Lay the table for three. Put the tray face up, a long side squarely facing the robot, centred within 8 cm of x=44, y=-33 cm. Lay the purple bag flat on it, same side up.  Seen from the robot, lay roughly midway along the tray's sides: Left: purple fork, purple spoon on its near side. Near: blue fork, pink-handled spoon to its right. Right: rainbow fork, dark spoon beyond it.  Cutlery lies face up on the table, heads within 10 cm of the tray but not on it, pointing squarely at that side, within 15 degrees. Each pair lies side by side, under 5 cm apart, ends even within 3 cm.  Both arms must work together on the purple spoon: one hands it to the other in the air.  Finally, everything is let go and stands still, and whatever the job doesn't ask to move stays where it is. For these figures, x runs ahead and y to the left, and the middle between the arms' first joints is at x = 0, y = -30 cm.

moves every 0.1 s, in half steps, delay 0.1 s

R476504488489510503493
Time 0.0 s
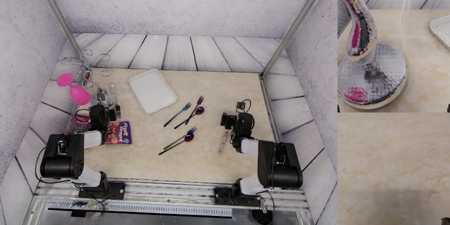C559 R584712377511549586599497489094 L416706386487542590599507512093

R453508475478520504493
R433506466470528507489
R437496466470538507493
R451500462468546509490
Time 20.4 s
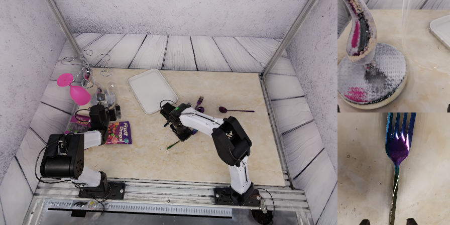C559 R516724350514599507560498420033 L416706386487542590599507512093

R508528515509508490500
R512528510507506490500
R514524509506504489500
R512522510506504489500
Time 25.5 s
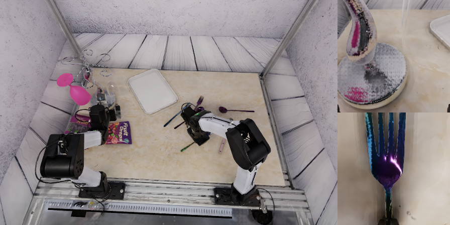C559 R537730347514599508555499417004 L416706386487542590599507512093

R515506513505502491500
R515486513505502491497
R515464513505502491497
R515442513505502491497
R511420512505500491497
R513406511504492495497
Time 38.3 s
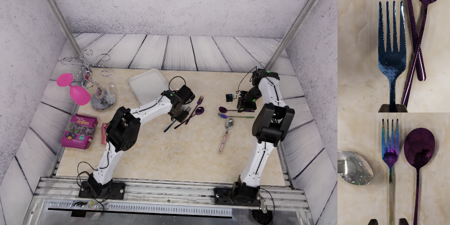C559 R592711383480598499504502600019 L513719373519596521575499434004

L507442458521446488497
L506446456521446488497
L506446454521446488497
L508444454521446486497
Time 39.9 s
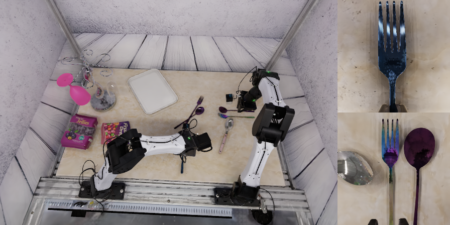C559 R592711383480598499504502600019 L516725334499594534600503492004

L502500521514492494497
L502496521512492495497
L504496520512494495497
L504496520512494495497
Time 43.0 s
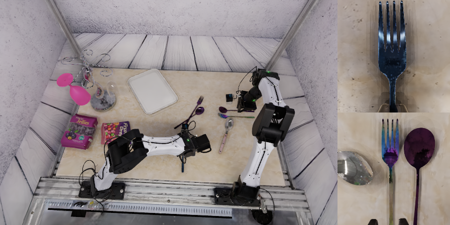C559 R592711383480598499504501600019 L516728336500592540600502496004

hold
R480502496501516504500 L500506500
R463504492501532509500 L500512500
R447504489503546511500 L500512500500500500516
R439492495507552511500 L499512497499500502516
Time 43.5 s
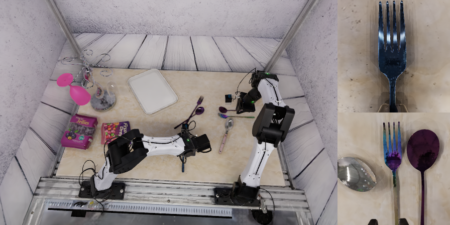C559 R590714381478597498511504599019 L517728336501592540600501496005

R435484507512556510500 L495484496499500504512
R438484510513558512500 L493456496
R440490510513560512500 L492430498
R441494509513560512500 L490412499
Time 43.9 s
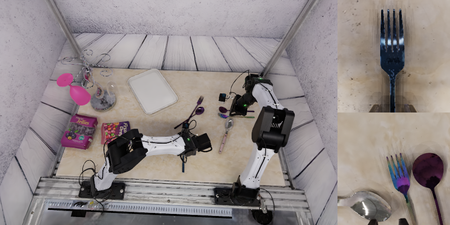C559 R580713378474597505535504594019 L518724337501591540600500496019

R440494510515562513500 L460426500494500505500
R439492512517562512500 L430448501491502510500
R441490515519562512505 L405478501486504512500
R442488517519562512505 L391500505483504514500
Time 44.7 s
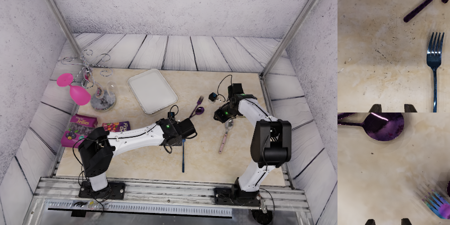C559 R561715374475593525577504564024 L499708340502593536600499497020

R455488522523566505500 L413516504484510505505
R455486522526568504500 L413518504484510505500
R457486522526568504500 L413518504484512505500
R460484521529568503500 L413520502482512505500
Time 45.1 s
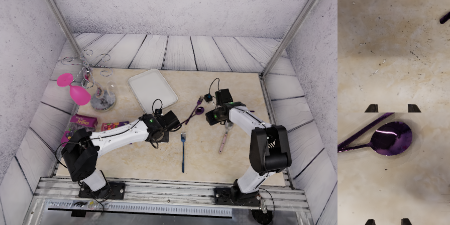C559 R551716372482592535591502542024 L484707342502595531600500496025

R462484520529570503505 L414520500482512505500
R462482520529570503505 L414518500482514505500
R463482518530570503500 L411520497482514505500
R465484516529570501500 L409520494480514504500
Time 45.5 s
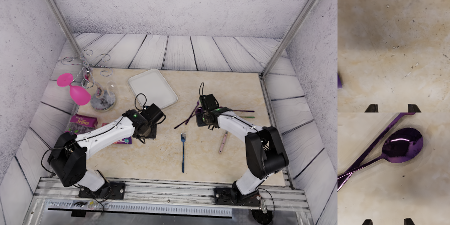C559 R542717371493589544599499517028 L470707346502596527600499495025

R466490514527572500500 L410520493479514506505
R468494515528572498500 L414520492479514506505
R468492515527572496500 L415522490478516504505
R469490511527572496500 L413522489478516504500
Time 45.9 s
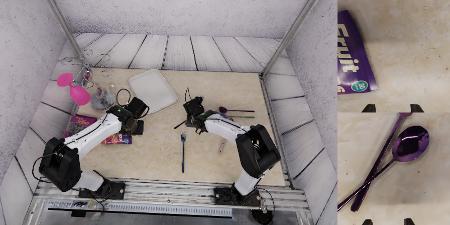C559 R533717370508586551599498489028 L456706348501597523600500494030

R470490509527572494500 L413520489478516504500
R473494504526570491500 L418518489479516502500
R476496497524570489500 L420518489477516501500
R479498493523568488500 L421516492477516499500
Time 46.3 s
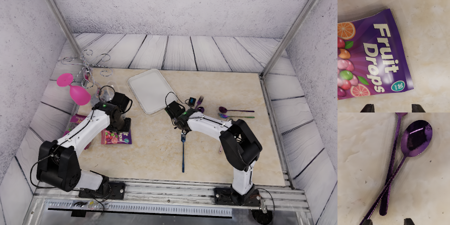C559 R523716371524581553592498462028 L440706350499599517600502493031

R480500490521568486505 L451514491482516498500
R481504488520566483505 L482514492486516498500
R484518484519564481500 L505516491489514496500
R492530479517558478500 L509516490489510496500
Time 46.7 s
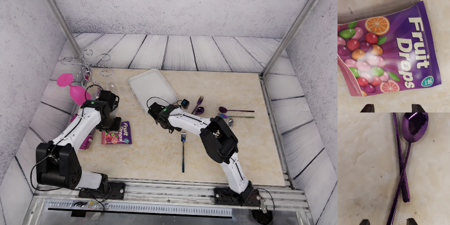C559 R513717371540578549577500436033 L431706350498599513599503490031

R509526478513544479500 L509516492489506496500
R522526482510528480500 L509516492489504496500
R528522490509516484500 L508514494491502495500
R523522501511508487500 L505508497
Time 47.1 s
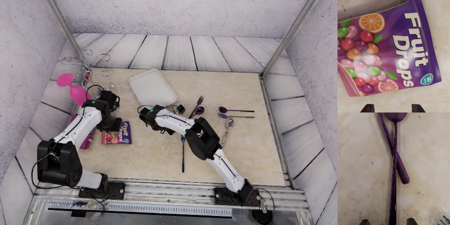C559 R511723368553575541563498422033 L432708349499600509599502487031

R517528505511504487500
R515532505509502486500
R515532505508500488500
R513530504508500488500
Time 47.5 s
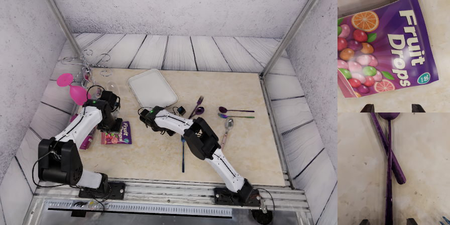C559 R511726368555574540560498420033 L432708349501600508599500486031

R513528506508500488500
R513524506508500488500
R513524506508498488500
R510520507509498490500
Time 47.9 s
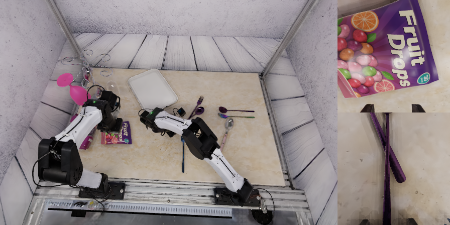C559 R512729367555574539560498420033 L432708349501600508599500486031

R513516506509498490500
R513514506508498488500
R513510506508498488500
R513510506507498490500
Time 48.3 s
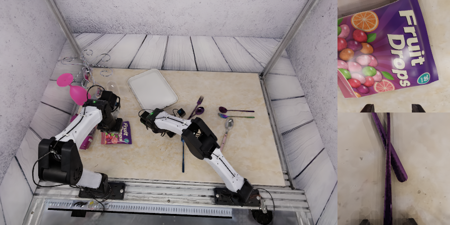C559 R511730368555574540560499420033 L432708349501600508599500486031

R513510506507498490500
R513510504508498488500
R511510504506500489500
R508510501502500492500
R505510497
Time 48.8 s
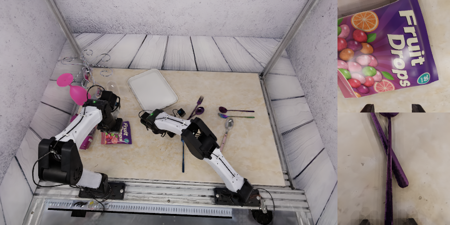C559 R513730369557570543560499420033 L432708349501600508599500486031

R503510497
R504510495
R502508494
R502508494
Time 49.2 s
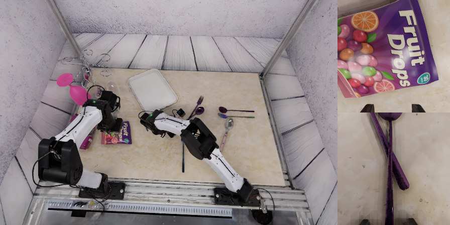C559 R513730369558568544561500421033 L432708349501600508599500486031

R502508494
R500508494496500501467
R500508494496500501467
R502508494496500501487
R502508494496500501494
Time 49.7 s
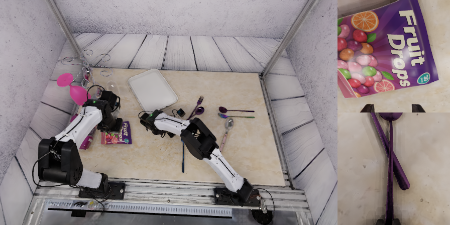C559 R513730369558568544561500421008 L432708349501600508599500486031

R501508492496500501494
R501508492496500501494
R502488494
R502466494
R502442494
R500420494
R490394499501496504494
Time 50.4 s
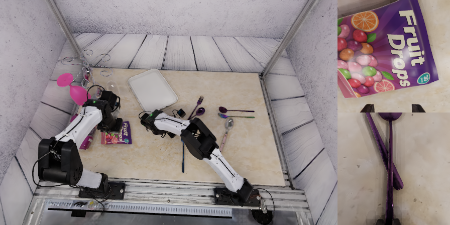C559 R514729367559569541560496420008 L432708349501600508599500486031

R483376501505490504494
R468380488509474505494
R452388474511458506494
R436402463512448508494
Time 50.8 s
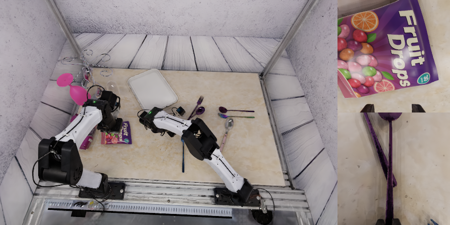C559 R512723365559570541563492423008 L432708349501600508599500486031

R427418466513442511494
R424434476515442511494 L525498514
R424440480517442512494 L550498528497498501500
R419438483519442514494 L570496539
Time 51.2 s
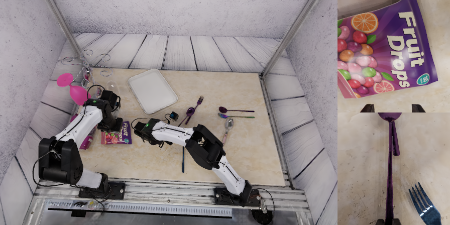C559 R505721354546572552582489443008 L434708350501600508599500486031

R416434482518442516494 L575498541496492501500
R413428483520442517494 L568498536495488503500
R412428480519442519494 L566498536495488503500
R410430478517442518494 L565498533492488504500
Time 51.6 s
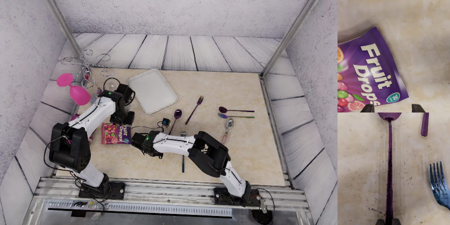C559 R496722347529573561594488469008 L447708358502600507599499485031

R409432475517442520494 L566498531492488504500
R423430490517458520494 L566498531492488504500
R442428505516476522494 L564500529492488504500
R457426518516488522494 L562500528492488506500
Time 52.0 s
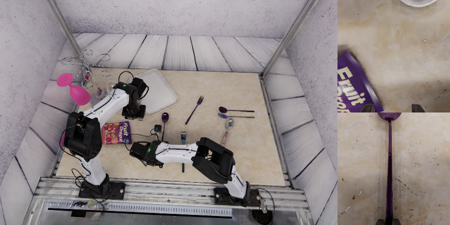C559 R489723341513574566599488493008 L460707366502600506599499488031

R467426517515494519494 L562500528490488505500
R474426517515496519494 L563502526490490505500
R476426516515498519494 L562504522489490507500
R478432516513500519494 L538506506489492507500
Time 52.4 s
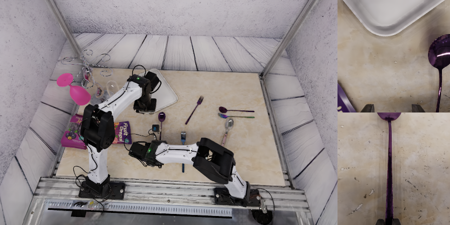C559 R487721341509573567599491497008 L472706374502600505600498491031

R485448514510500514494 L534506498487492507500
R493470510508502507494 L528504492487492507500
R496486507506502502494 L532502500490492505500
R497494503 L528508492490494505500
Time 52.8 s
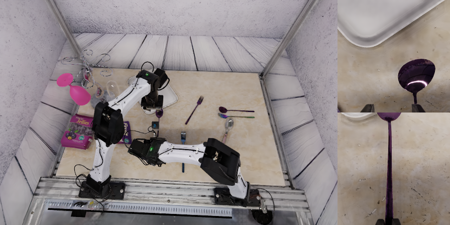C559 R485714342504571570600497497008 L480705378501600503600499493031

R497496503 L514510475490496505500
L505510466490496505500
L501508465492496504500
R503504499 L499506462492496504500
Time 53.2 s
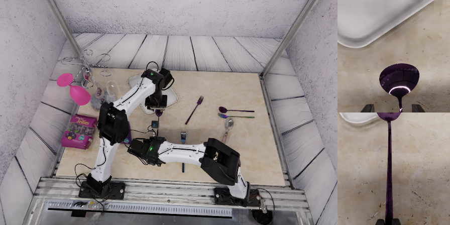C559 R484713343504570571600498496008 L483706377500600502600500494031

R503504499 L501500465495496503500
R503506499 L503490470
R503504499 L505482472
R501504498 L504478480
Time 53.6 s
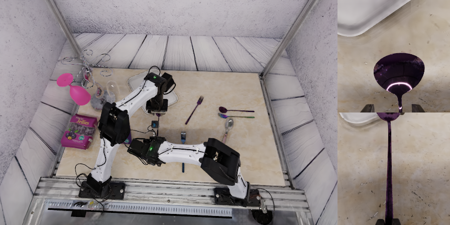C559 R484713343504570571600498496008 L483709373497600497600503495031

R500504500 L502478486
R500504500 L499482489
R500504500 L497484489
R500506500 L497484489
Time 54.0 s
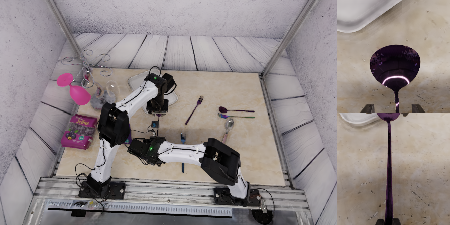C559 R484713343504570571600498496008 L484709372498600498600502495031

R500506500 L497482489
R500506500 L501482492
R501506498 L502490494
R501506498
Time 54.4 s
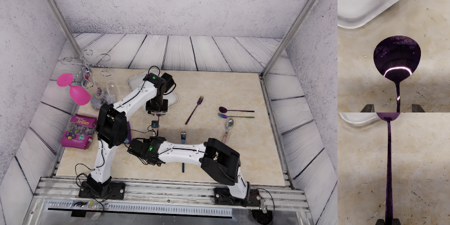C559 R484713343504570571600498496008 L484706371499600499600501496031

R500506500 L499506497
R500504500 L498506499
R500504500
hold
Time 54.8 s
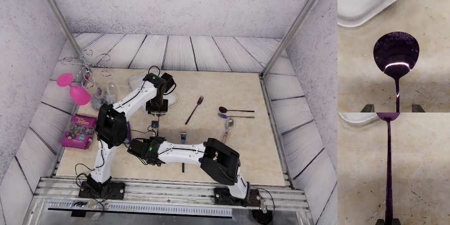C559 R484713343504570571600498496008 L484706371499600499600501496031

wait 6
L499518496
L501530492
L502534488
L508516496
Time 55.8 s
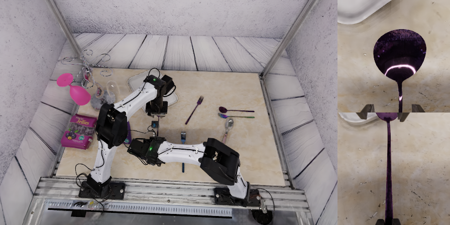C559 R484713343505570571600498496008 L483710369497600497600503496031

L512506502506500495500
L512502502506500494500
L509506499506500495500
L508504496506500495500
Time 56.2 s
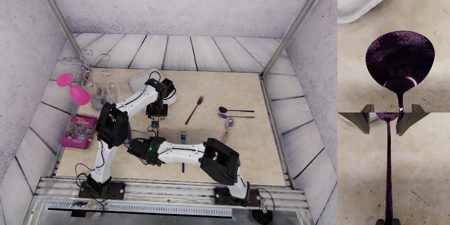C559 R484713343505570571600498496008 L483714369497600496600503496031

L511500499506500495500
L511498499506500494500
L510494501506500495500
L508490501506500495500
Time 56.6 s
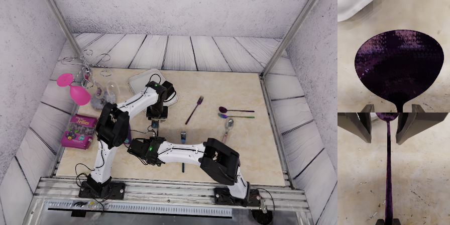C559 R484713343505570571600498496008 L483717368497600496600503496031

L510484503506500495500
L508484502506500495500
L506484500505500497500
L506484500
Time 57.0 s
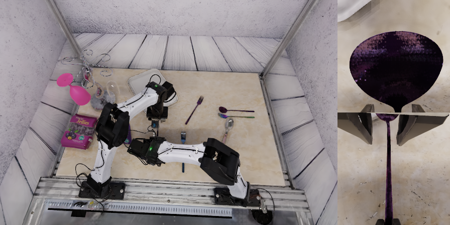C559 R484713343505570571600498496008 L484717368497600497600503496031

L504486499
L502492501
hold
hold
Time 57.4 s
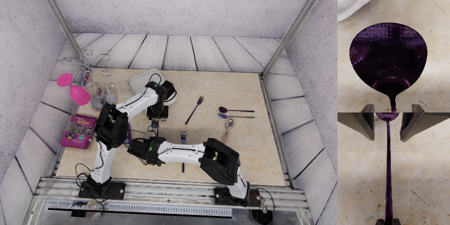C559 R484713343505570571600498496008 L484715368499600499600501496031

hold
hold
L500502500500500500469
L500502500500500500469
L500502500500500500487
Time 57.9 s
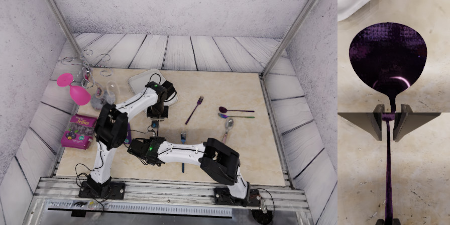C559 R484713343504570571600498496008 L484715368499600499600501496009

hold
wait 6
R502500501500500500522
R500500500500500500522
R500500500500500500517
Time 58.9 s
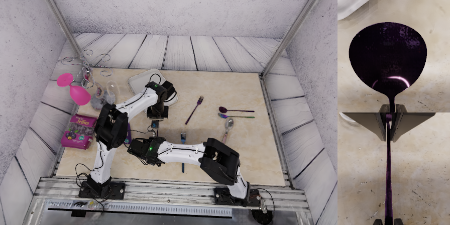C559 R484713343504570571600498496020 L484716368499600498600501496004

hold
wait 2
R500488473
R500476448
R523472461494506500500 L476498516
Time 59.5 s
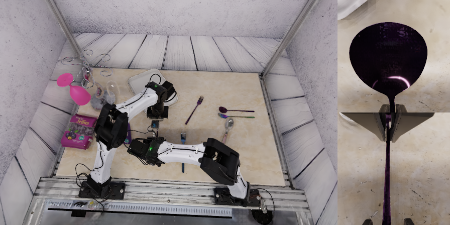C559 R484713342504570571600497496028 L484716367499600498600501496004

R547468490487512502500 L452498531
R566468529484518505500 L430498528500510500497
R575476553481522507500 L413498523500518500497
R589484564482522498500 L394500502500538506497
